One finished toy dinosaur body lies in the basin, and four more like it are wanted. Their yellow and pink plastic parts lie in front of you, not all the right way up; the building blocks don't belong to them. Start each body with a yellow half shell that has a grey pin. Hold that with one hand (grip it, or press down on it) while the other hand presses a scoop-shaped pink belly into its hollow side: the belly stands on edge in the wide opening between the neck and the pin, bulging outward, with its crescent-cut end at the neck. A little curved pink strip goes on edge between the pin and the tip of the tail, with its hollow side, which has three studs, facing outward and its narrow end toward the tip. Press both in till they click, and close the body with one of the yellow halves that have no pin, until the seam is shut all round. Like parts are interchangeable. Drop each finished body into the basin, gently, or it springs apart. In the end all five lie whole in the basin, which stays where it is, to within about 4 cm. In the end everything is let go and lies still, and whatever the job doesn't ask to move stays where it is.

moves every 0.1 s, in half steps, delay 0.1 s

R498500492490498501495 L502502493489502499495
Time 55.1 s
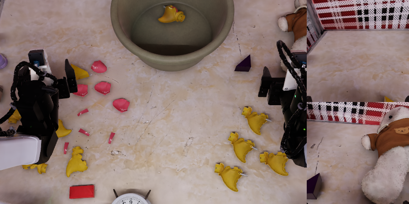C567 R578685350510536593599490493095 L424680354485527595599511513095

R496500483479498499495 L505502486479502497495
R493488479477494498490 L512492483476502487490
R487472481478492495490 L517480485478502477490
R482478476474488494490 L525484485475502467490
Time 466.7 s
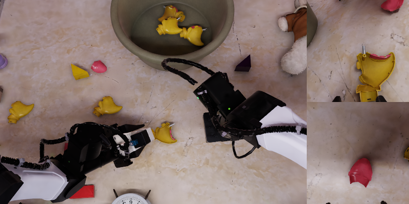C567 R533689314499597523600498510051 L486698312572550548534535412037

R495560514453520502500
R505560497464514495500
R512550481471508493500
R512528472480502493500
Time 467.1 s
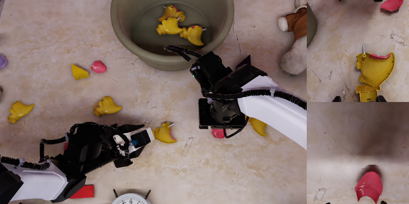C567 R532696318498600505600502500051 L486698312572550548534535412037

R513518476484502494500
R511518477486500493500
R513518478486500493500
R513518478486500493500
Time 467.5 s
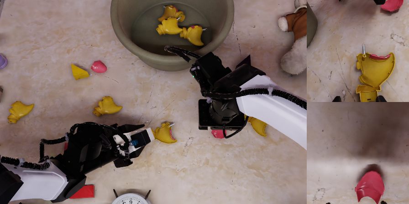C567 R531697318498600504600502499051 L486698312572550548534535412037

R513518478486500493500
R512514481488500493500
R509508485493500496500
R506504492
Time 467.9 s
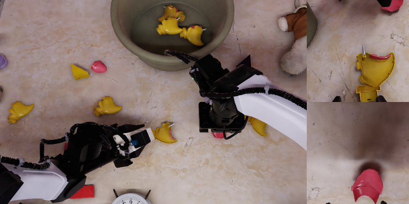C567 R532699316500600499600500499051 L486698312572550548534535412037

R503500497
hold
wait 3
L504516499500504500500
L507532496500508500500
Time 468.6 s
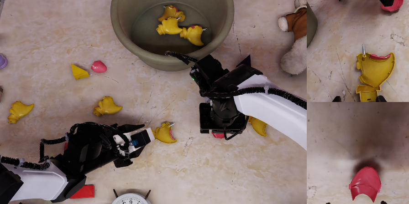C567 R533699315501600498600499499051 L487698312573550547533535412037

L508536498500506500500
L507522502
L508504508507502496500
L508502508507500496500
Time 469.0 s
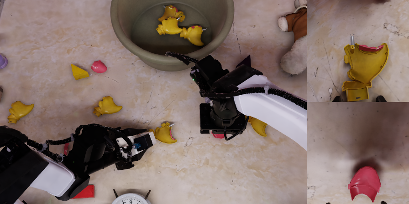C567 R533699315501600498600499499051 L487705312573552544530533411037

L508500506
L506498507
L502494508
L501496506
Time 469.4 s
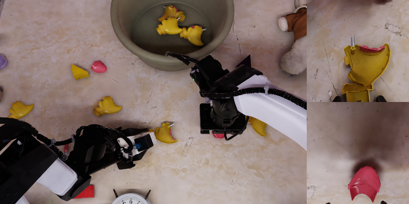C567 R533699315501600498600499499051 L488705312574550545531535411037

hold
hold
hold
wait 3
L499500502500500500495
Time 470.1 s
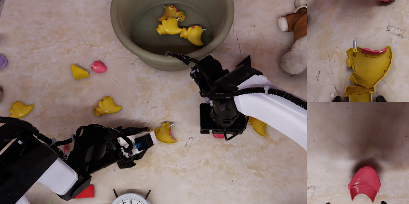C567 R533699315501600498600499499051 L488705313574550546531535412037

L498500500500500500495
L500500500500500500494
L500500498500500500494
L500500500500500500494
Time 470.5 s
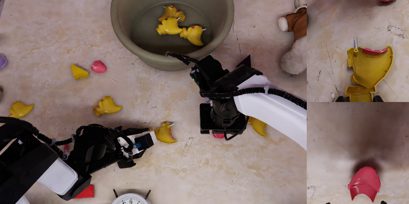C567 R533699315501600498600499499051 L488705313574550546531535412030

L498500500500500500494
L500500500500500500494
L500500500500500500494
L500500500500500500494
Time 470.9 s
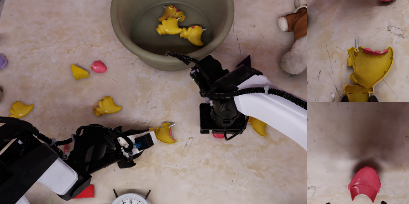C567 R533699315501600498600499499051 L488705313574550546531535412022

L498500500500500500495
L500500500500500500495
L500500498500500500507
L500502498
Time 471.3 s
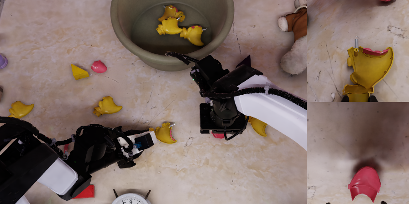C567 R533699315501600498600499499051 L488705313574550546531535412022

L500502500
hold
hold
R500514502500514498495
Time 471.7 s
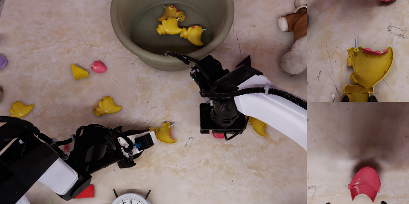C567 R533699315501600498600499499051 L488705313574549546531536412022

R501526504500528498495
R500532502500526498490
R500536502498520499490
R500536502498512499490
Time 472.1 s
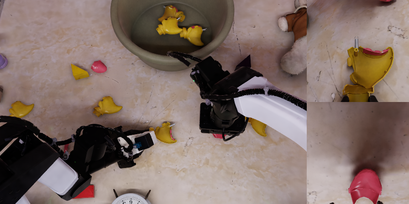C567 R533701315500600499600500490041 L488705313574549546531536412022

R500534502497506497491
R502534500495504497494
R501534498495502497500
R503534497495502497500
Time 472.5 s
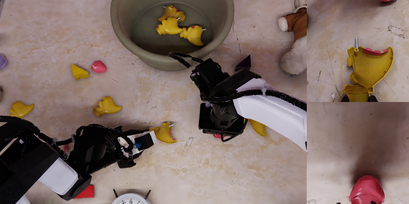C567 R533703316499600500599501487031 L488705313574549546531536412022

R503532497495502497500
R501530498495502497500
R501528498495502497500
R501524496495502495500
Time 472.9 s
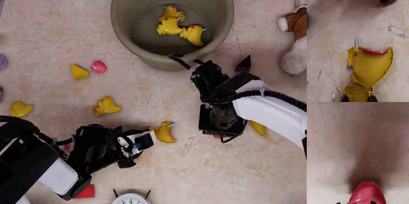C567 R533705316499600500599501487031 L488705313574549546531536412022

R503522495495502495500
R503520495495502495500
R503520495495502495500
R503520495495502495500
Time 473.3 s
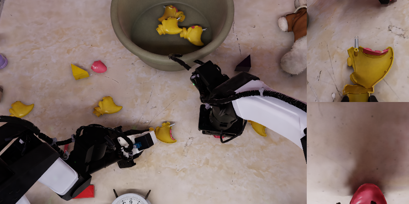C567 R533705316499600500599501487031 L488705313574549546531536412022

R501516496495500497500
R501508498
hold
hold
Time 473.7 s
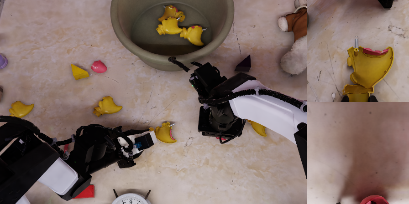C567 R533708315501600498599499486031 L488705313574549546531536412022

R500500500500500500495
R500500498500500500495
R500500498500500500494
R500498498498500500494
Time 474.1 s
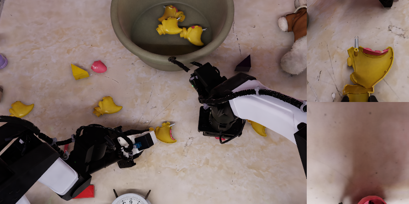C567 R533708315501600498599499486026 L488705313574549546531536412022

R502496500498500500494
R500494498498500500494
R498494499498500500494
R498492499498500500494
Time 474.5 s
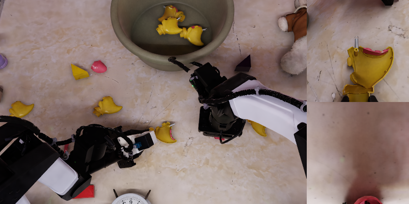C567 R534708315501600498599498486018 L488705313574549546531536412022

R498490499498500500494
R498490499500500500494
R498488499500500500495
R500488498500500500495
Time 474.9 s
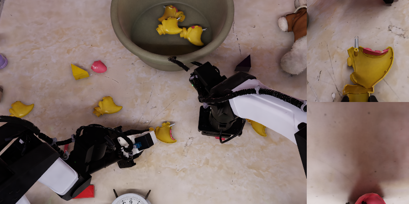C567 R533707315501600498599498486012 L488705313574549546531536412022

R500482500500500500495
R500476500500500502495
R500478500500500502495
R500480500500500502495
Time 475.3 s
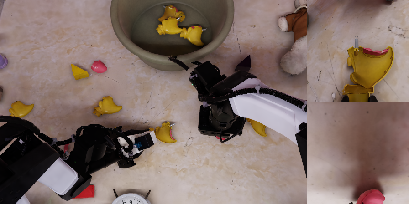C567 R534706315502600497599498486006 L488705313574549546531536412022

R498480499500500502495
R498480499500500502495
R498480499500500502507
R498480499
R496482501
R495484505
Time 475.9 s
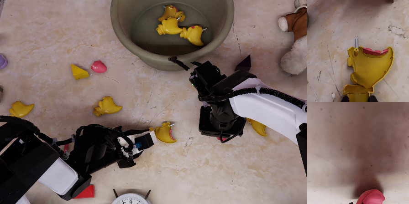C567 R534706315502600496599497486006 L488705313574549546531536412022

R495490505
R497496503
hold
hold
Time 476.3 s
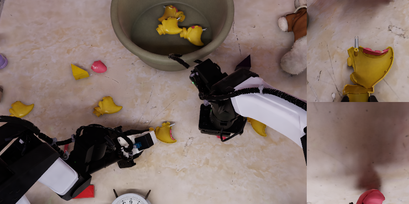C567 R533704315501600497599499486006 L488705313574549546531536412022

hold
L499498496491486498505
L498494492484470496500
L498494490478456495500
L492492494474448494500
L484492508465456490500
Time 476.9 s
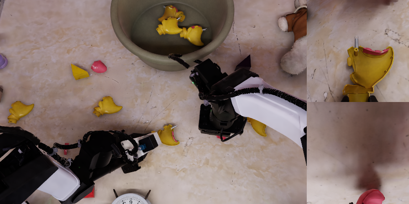C567 R533704315501600497599499486006 L490705310569552550539530413022

L480492519457466486500
L484494525452478483500
L490496519452486481500
L499498504463494485500
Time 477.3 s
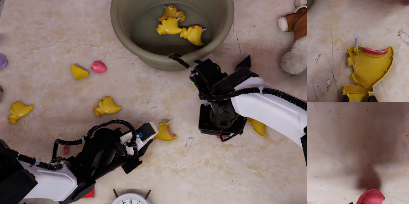C567 R533704315501600497599499486006 L488704312564558550554513417022

L503498495475498490500
L504498493486500493500
L504500493488502495500
L502500493491502496500
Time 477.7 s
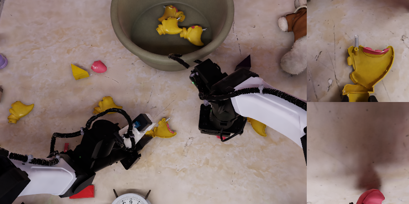C567 R533704315501600497599499486006 L488704313565560546556502417022

L503498495491502496500
L503498495493502498500
L501500496
hold
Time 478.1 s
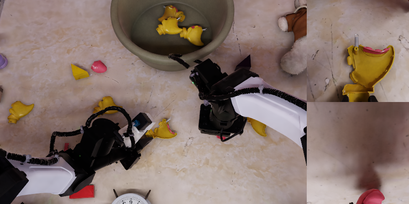C567 R533704315501600497599499486006 L488704312566561544556498417022

hold
hold
hold
R495478495502502508505
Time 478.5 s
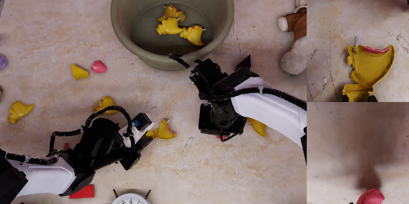C567 R533704315501600497599499486006 L488704312567561543556497417022

R489456490504504516500
R483432475513514534500
R481420459518526547500
R467422453519534559500
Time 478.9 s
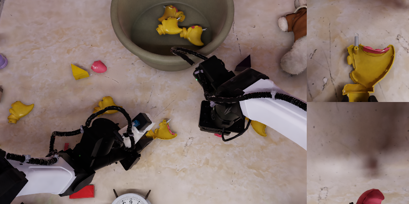C567 R531696314490599503598510483006 L488704312567561543556497417022

R446424464520540569500
R422440485516536570500
R410452496509532568500
R401464506504522563500
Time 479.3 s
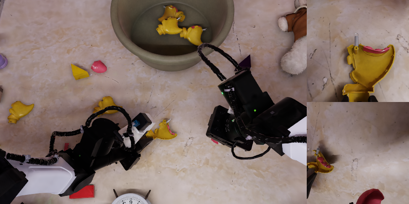C567 R526684308462591519585542469005 L488704312567561543556497417022

R402470512503518559500
R404476520501514553500
R407478525502510549500
R413494532498508542500
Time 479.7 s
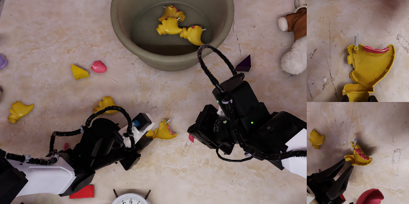C567 R514680309442578525568563461005 L488704312567561543556497417022

R421514532496506534500
R421532540494504524500
R417540548494502518500
R430546542494500510500
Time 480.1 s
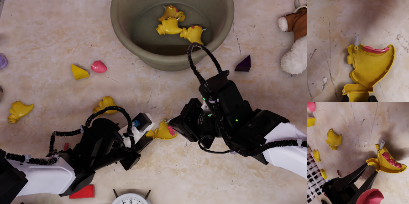C567 R503684314434571524558569456005 L488704312567561543556497417022

R441542537498500507500
R462528522501498506500
R476524512501498504500
R483512506
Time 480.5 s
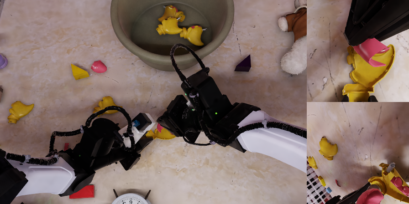C567 R497692319434572522557567452005 L488704312567561543556497417022

R484504504
R486502501
R486502501
R486502501
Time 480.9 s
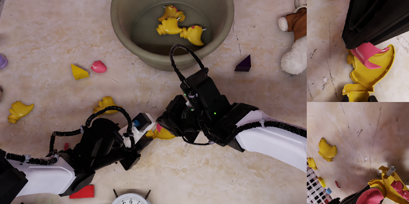C567 R497693319434572522556567452005 L488704312567561543556497417022

R486504501
R488504501
R492502500
R496498501
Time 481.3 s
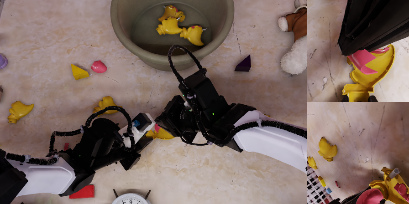C567 R495693319433571522556568453005 L488704312567561543556497417022

hold
hold
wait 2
R498506499516508496500
R495512497531516492500
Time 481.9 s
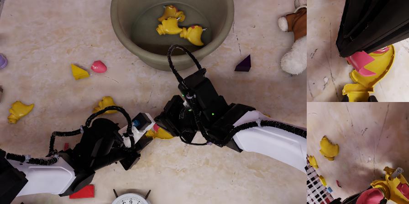C567 R495693319432570522556569454005 L488704312566561543556498417022

R497520497537520491500
R507518504537524491500
R512502522532524496500
R515494525524520498500
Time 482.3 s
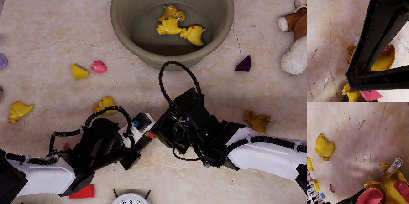C567 R492697316436569534558572461005 L488704312566561543556498417022

R516494521516516498500
R516498515510512498500
R516504506505508497500
R515506502503506497500
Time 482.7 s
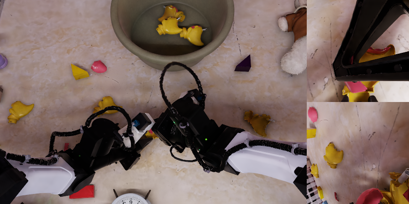C567 R492695318438566542555575464005 L488704312567561543556498417022

R513506501
R509500502
R502496501
R500494502
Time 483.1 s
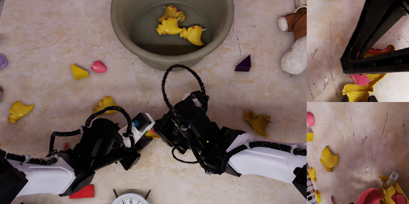C567 R494697318440567544556575464005 L488704312567561543556498417021

R500494500
R500494500
R500496500
hold
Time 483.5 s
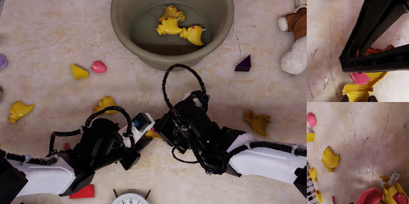C567 R494696319440566545556575464005 L488704312567561543556498417021

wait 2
R502502500498502499500
R502504500497504497500
R502506500
R502510500
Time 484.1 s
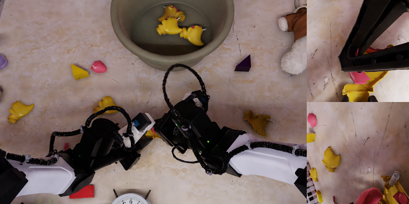C567 R494696319440566545555575463005 L488704312567561543556498417021

R502512500
R500514498
R500518498
R500522500
R500526500
R502532500
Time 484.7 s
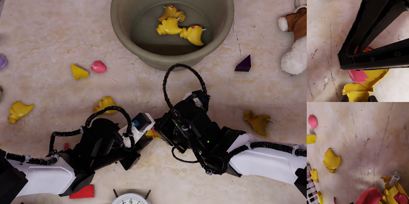C567 R494696319440566546554575463005 L488704312567561543556498417021

R504538499
R504538499
R517554487490502486500
R535574475484502477500
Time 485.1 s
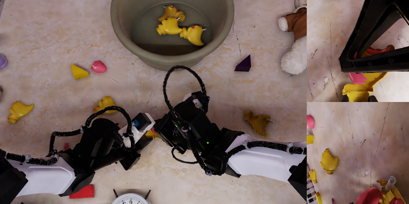C567 R494698319440566546554576463005 L488704312567561543556498417021

R552594462475502467500
R570614449467504459500
R587634435461504450500
R604650422454504441500
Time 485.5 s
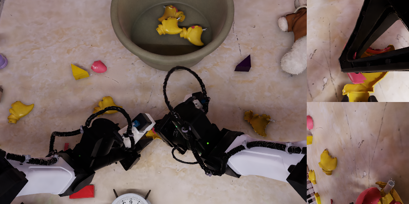C567 R495700319441567545555574462005 L488704311567561542554497416021

R595634429458504447500 L497500505
R592626431460504448500 L494500510502494501500
R592626431460504448500 L494500510
R593626433460504448500 L494500508
R593626433460504448500 L494500508
R592626431462502448500 L494500508
R592626431462502448500 L494500508
R592626431462502448500 L496500507
R593626433462502448500 L496500507
R577604444468502456500 L496500507
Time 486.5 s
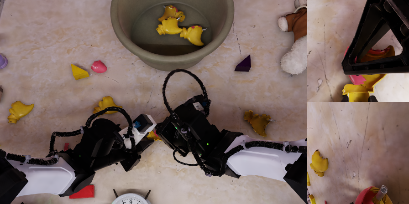C567 R496701318442569544556573461005 L489704310568561541553496415022

R561582456475502467500 L496500507
R543562466482502476500 L496500507
R528540479488500484500 L496500507
R516524488492500492500 L496500507
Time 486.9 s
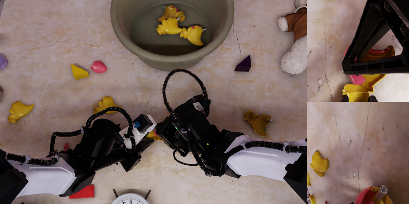C567 R496701318442569544556573461005 L489704311568560541554497416022

R503506497498500499500 L495500505
R504510493 L495502503
R506514490495498495500 L496504501
R507518488492498494500 L498504499
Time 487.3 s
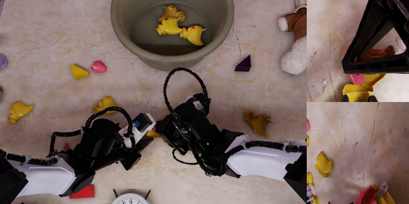C567 R495700319441566546555575462005 L488704312567560544556499417022

R511522485490498492500 L501502496
R511524485489498490500 L502502493
R512528483489498490500 L504502493
R512528483489498490500 L504502493498506499500
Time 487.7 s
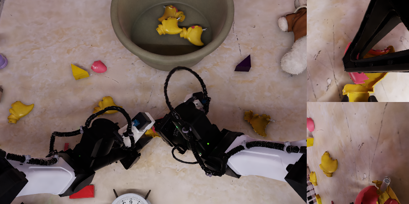C567 R495699320440565547554576463005 L488704312566560545557499418022

R513528484489498490500 L504502493498506499500
R513526484491498490500 L504502493498506499500
R511522487492498492500 L505500495
R511522487492498492500 L505500495
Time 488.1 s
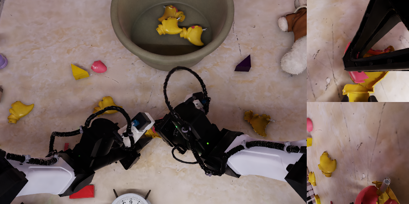C567 R495699320441566547554575462005 L488704312566560544556498417022

R511522487492498494500 L505500495
R511522487492500494500 L505500495
R512522489494500493500 L505500495
R512522489494500493500 L505500495
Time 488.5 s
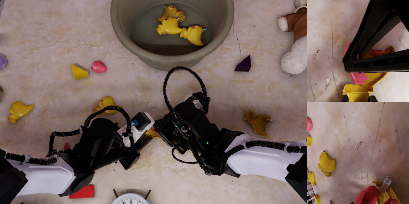C567 R495699319441566546555575462005 L488704312567560543556498417021

R510520489494500493500 L503500497
R507514494
R507512496
R505510497 L499500504
